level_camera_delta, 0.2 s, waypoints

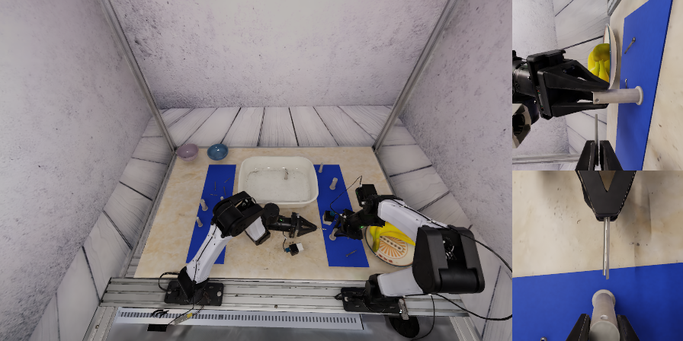R 287 803 370, -45 89 6, 14 0 99, 19. L 195 797 384, 99 3 -14, -4 100 0, 3. Camera 862, -3 76 65, 100 4 0

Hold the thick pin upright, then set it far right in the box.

R491503497499499502489 L508500499500500500497
